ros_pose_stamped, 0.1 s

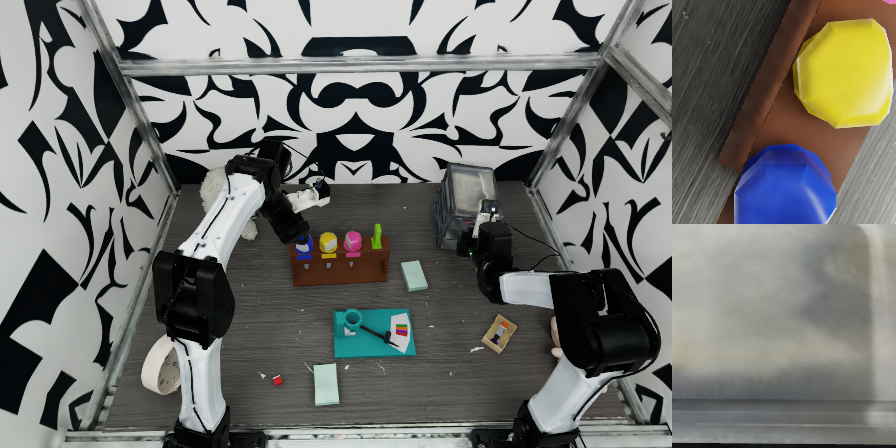R 475 -291 120, 90 -14 -41, -15 -99 0, 12. L 422 150 188, 16 -31 -94, -89 -47 0, 59. Camera -124 68 889, 63 -1 -78, -1 -100 0
right_pose: {position: {x: 0.4745, y: -0.2914, z: 0.1199}, orientation: {x: 0.836, y: -0.063, z: 0.544, w: 0.040}}
right_gripper: {position: 0.0125}
left_pose: {position: {x: 0.4221, y: 0.1502, z: 0.1876}, orientation: {x: 0.842, y: -0.508, z: 0.153, w: 0.094}}
left_gripper: {position: 0.0589}

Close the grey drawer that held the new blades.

right_pose: {position: {x: 0.4773, y: -0.2919, z: 0.1170}, orientation: {x: 0.837, y: -0.058, z: 0.543, w: 0.038}}
right_gripper: {position: 0.0121}
left_pose: {position: {x: 0.4237, y: 0.1499, z: 0.1860}, orientation: {x: 0.842, y: -0.508, z: 0.152, w: 0.095}}
left_gripper: {position: 0.0599}
